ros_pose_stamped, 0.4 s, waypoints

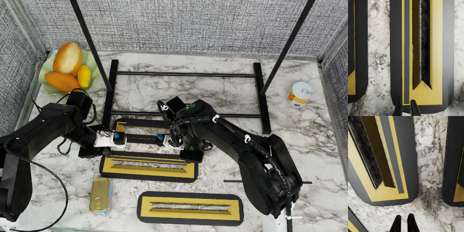R 296 -93 51, -4 -7 -100, 97 -23 -2, 8. L 312 187 45, -4 -41 -91, -100 6 1, 8. Camera -42 -30 893, 50 0 -87, 1 -100 0
right_pose: {position: {x: 0.2955, y: -0.0929, z: 0.0505}, orientation: {x: 0.782, y: 0.622, z: -0.037, w: 0.015}}
right_gripper: {position: 0.0081}
left_pose: {position: {x: 0.3122, y: 0.1873, z: 0.0445}, orientation: {x: 0.671, y: -0.711, z: 0.139, w: 0.159}}
left_gripper: {position: 0.0077}

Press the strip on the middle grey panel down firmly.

right_pose: {position: {x: 0.2804, y: -0.0955, z: 0.0580}, orientation: {x: 0.866, y: 0.488, z: -0.031, w: -0.101}}
right_gripper: {position: 0.0000}
left_pose: {position: {x: 0.3080, y: 0.1627, z: 0.0594}, orientation: {x: 0.678, y: -0.716, z: 0.110, w: 0.124}}
left_gripper: {position: 0.0000}
